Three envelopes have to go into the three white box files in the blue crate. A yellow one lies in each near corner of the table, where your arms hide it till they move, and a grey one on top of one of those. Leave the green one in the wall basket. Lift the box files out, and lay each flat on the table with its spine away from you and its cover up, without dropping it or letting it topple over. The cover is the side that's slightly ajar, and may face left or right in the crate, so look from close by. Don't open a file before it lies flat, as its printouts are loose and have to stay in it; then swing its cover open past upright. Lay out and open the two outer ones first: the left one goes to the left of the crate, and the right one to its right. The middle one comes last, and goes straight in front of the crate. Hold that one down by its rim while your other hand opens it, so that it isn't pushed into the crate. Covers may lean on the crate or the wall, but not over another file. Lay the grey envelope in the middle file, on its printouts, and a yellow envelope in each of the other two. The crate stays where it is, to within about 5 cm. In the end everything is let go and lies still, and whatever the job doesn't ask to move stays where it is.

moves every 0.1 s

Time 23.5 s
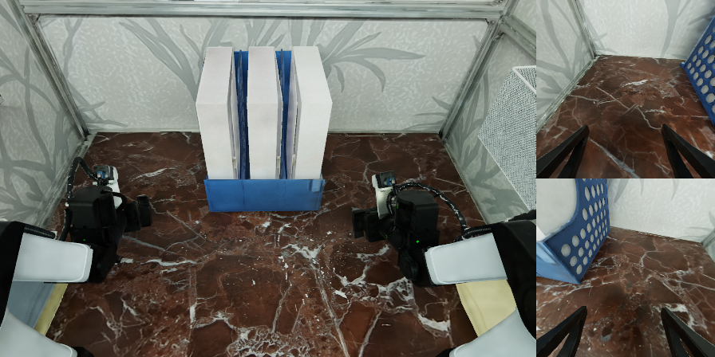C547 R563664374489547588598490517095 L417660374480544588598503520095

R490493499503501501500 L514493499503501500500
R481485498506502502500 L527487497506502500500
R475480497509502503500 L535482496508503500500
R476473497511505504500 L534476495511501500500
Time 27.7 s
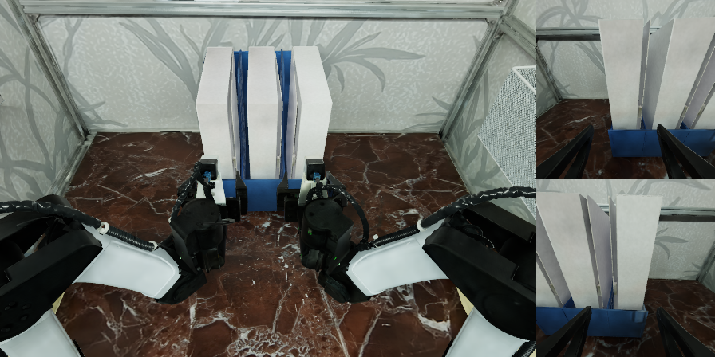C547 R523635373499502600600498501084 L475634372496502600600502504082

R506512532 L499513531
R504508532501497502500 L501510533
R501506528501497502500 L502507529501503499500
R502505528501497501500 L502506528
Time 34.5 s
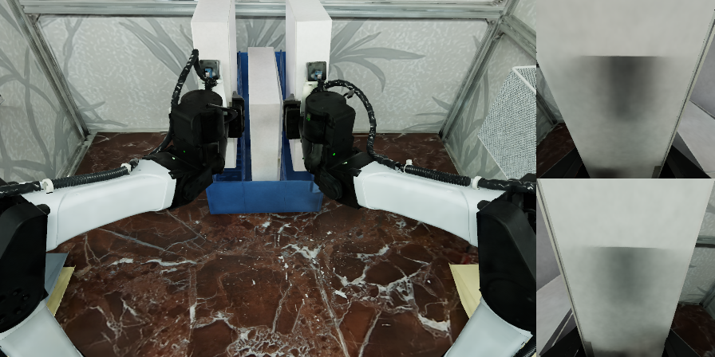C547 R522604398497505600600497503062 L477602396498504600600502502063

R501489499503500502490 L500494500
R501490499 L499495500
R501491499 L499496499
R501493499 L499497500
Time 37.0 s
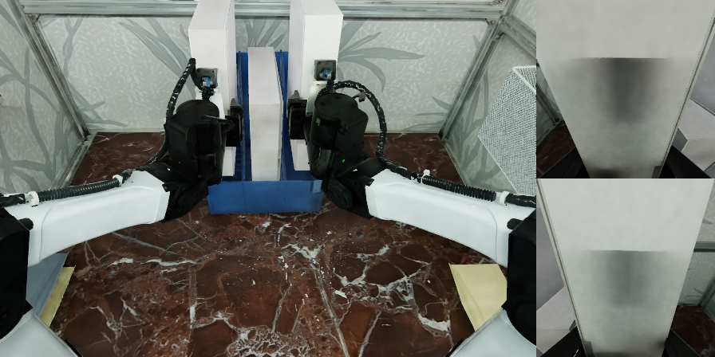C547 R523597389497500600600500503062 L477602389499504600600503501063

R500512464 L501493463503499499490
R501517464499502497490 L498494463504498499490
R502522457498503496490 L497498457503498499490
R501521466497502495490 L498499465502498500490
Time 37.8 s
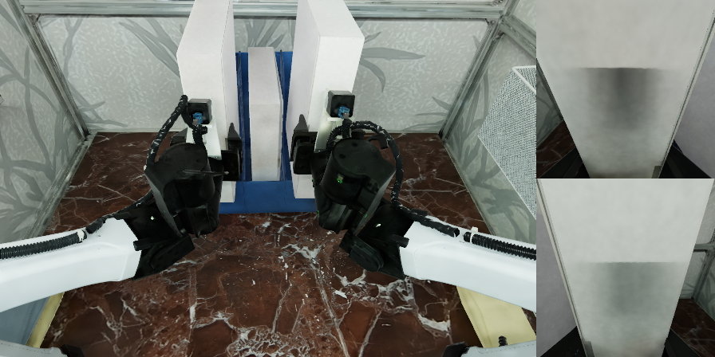C547 R524594364497494600600505504062 L478599365500497600600501500063

R505526471496502497490 L492505468500497498490
R512530472495502500490 L487509466499497496490
R514534472494502501490 L486513464498498495490
R519536481493501507490 L478515474497498489490
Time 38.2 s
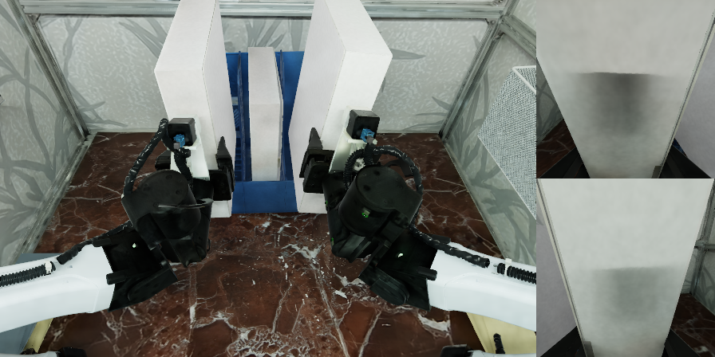C547 R529593354499491600599514503062 L474597354499495600600494500063

R523538492492500512490 L471518486497499483490
R525543500491499515490 L465524496495499479490
R525548503489498516490 L464529500493501479490
R522551505488496516490 L468531502492503478490
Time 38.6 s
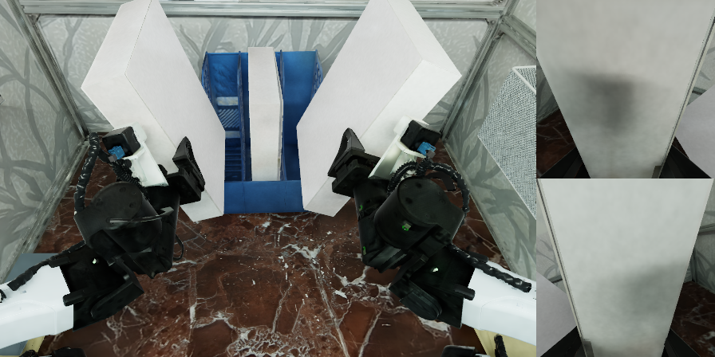C547 R542593352505489599592540500062 L459597351493493599595469505063

R517553506488493516490 L475534502492506479490
R515556507488491516490 L479538503491508479490
R514559508487490517490 L480541504491509479490
R515561509487490518490 L479543505491509478490
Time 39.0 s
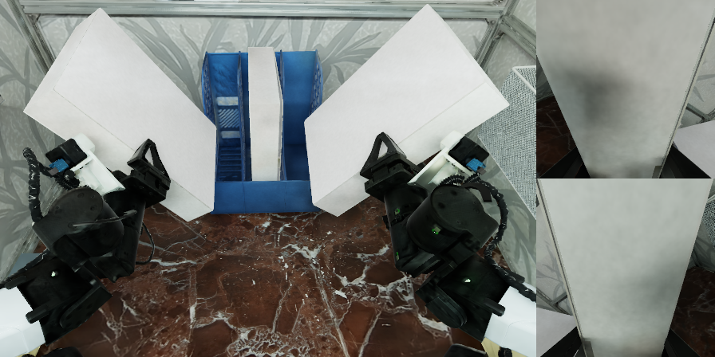C547 R554597352507490599579562501062 L446601351492494599584446504063

R515562510487490519490 L479543505491509477490
R515563511488490521490 L480543507492509476490
R516564511488490522490 L480543507493510474490
R516562511489489524490 L481542508494510473490
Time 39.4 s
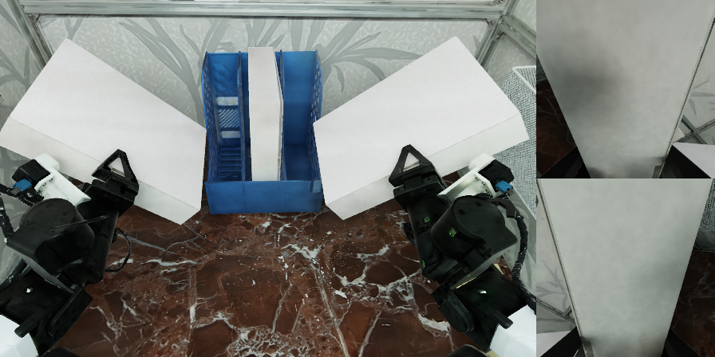C547 R566607354507494600562579500062 L433609352491498600568427504062

R517559511491489526490 L481540508495510472490
R517555510492489527490 L482536507496510470490
R518550510495490529490 L481532507498510469490
R506535508497490522490 L493518505501510476490
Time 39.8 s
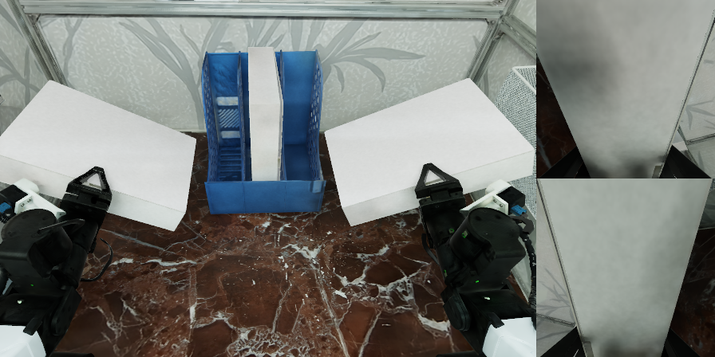C547 R578621356507502600540592495062 L421622354491506599548413510063

R505532508499490522490 L493512506504509477490
R507532508500491523490 L491509507505509477490
R505529507501492520490 L493505506506508480490
R506537508498495517490 L490511506505505481490
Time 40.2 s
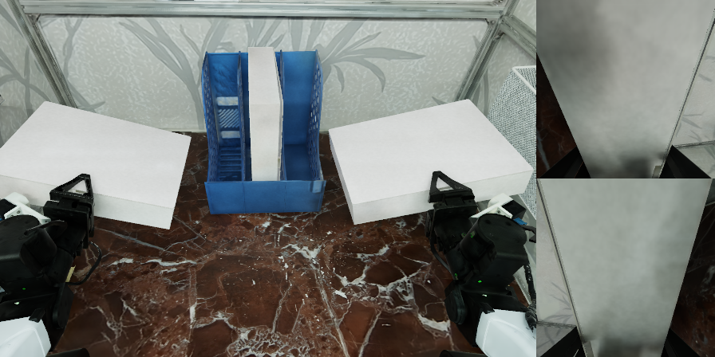C547 R584628359504504600521598495062 L415628355494508600529405509063

R501542509498495515490 L493514507505505482490
R500547511498495514490 L493518509504506481490
R498537506499495511490 L494512507504504485490
R499532507499497509490 L498514507505503488490
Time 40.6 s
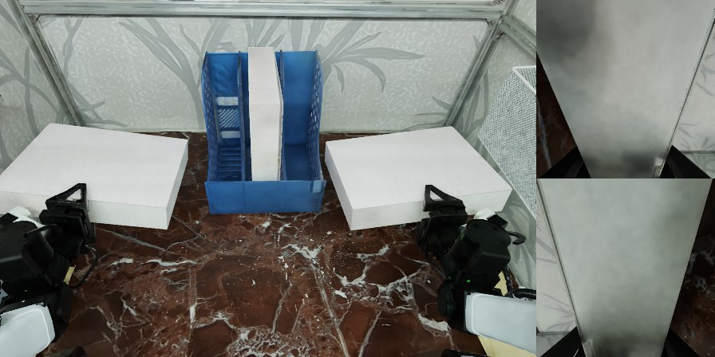C547 R585643363500513599508599487062 L411637357497512599513402512063

R500525511502498508490 L502517509506503490490
R501529518502498507490 L502526512505503490490
R500524513500499506490 L501518507504501492490
R501513520500499504490 L500511511505501494490
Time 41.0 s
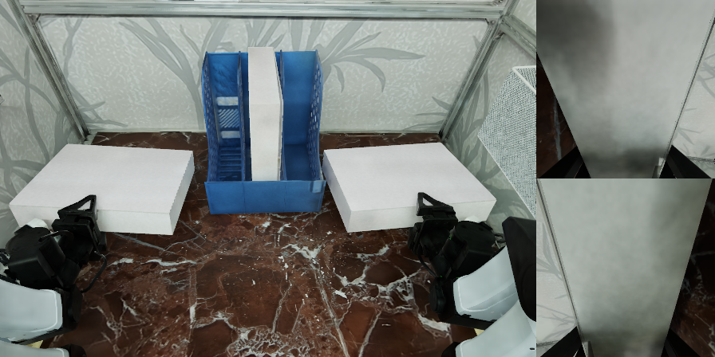C547 R586654367499518598501598482062 L411650360499518598504402518063

R502501529501498502490 L499502518507501496490
R503503541500497500490 L497507526506501496490
R501512530497497501490 L498506522504501496490
R500529524490497501490 L498501528503501497490
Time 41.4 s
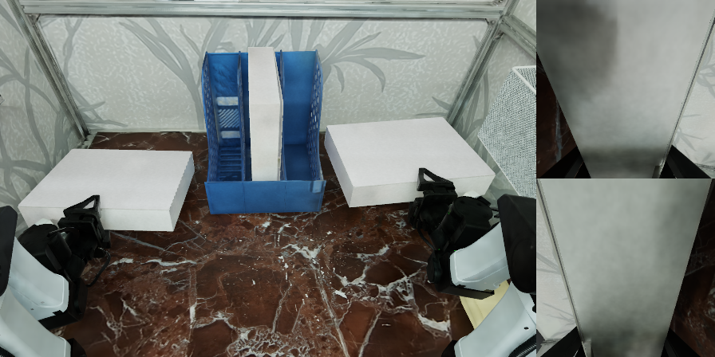C547 R588647381498509600502600491062 L409657366499519598500402519063

R499543521486497502490 L499496535502502499490
R500549528483497502490 L498499545499502499490
R499545519485498502490 L499507532497501498490
R497545509487498501490 L499522525492501497490
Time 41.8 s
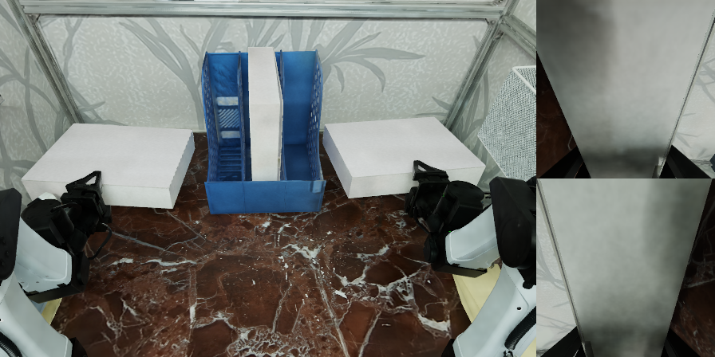C547 R589652390497516599500599484062 L408650379502512599503401512063

R495544501490498501490 L500533520489501496490
R495545501491498500490 L500534523488501496490
R495540501492499500490 L501528521490501497490
R496529500495499500490 L503521516492501498490
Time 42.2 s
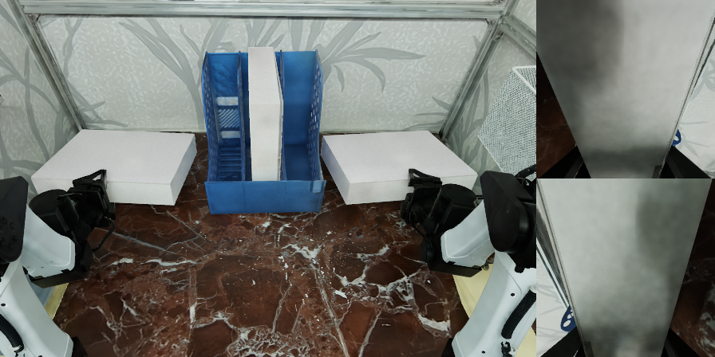C547 R589660391497523597499597477062 L407656385503520598501402520063

R497519499 L503521512494500499490
R496515498 L503523508495500499490
R496515497 L503525506495500499490
R496518496497499499490 L503523505496500499490
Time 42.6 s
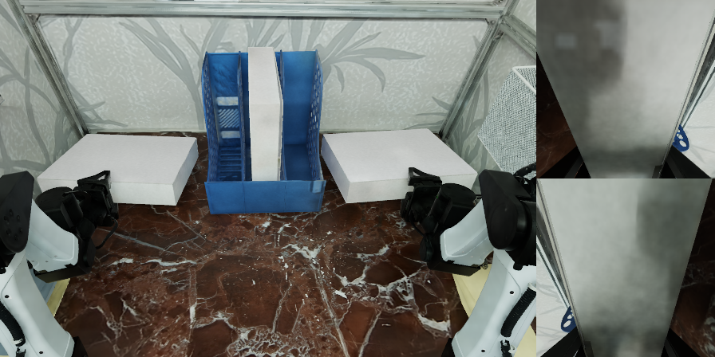C547 R589660392497521598499598479062 L407661387503524597500403524063

R496519496497499499490 L503516506
R496520495496499499490 L503512507
R496518495496499500490 L503513506
R496513495497499500490 L503512504
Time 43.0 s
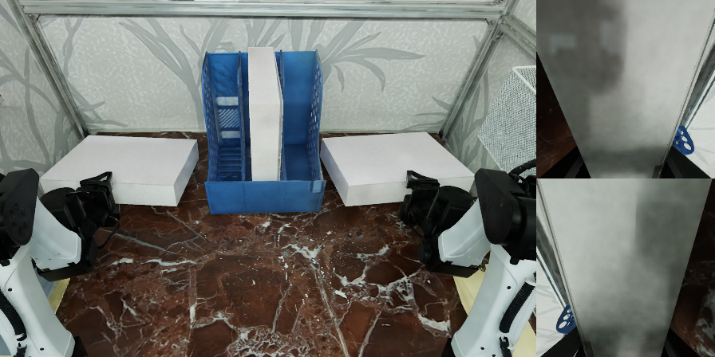C547 R589663392497522597500597478062 L406663389502523597501403523063

R496508495 L504510502
R497508495 L504510501
R498507495 L504510501
R499507497 L503509501
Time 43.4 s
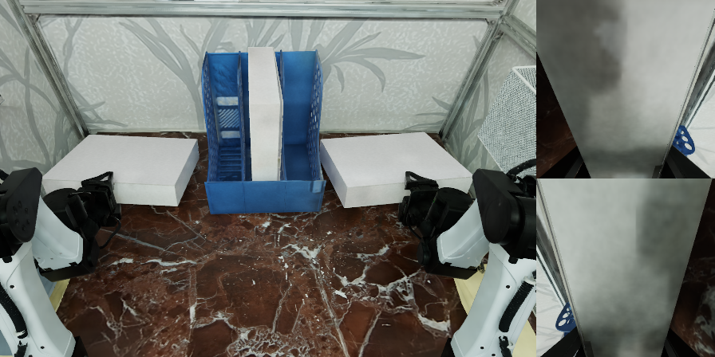C547 R588663391496522597501598478062 L407663389503522597501403522063

R500506497 L503508500
R500506498 L502508499
R500506498 L501507498
R500506498 L501507498
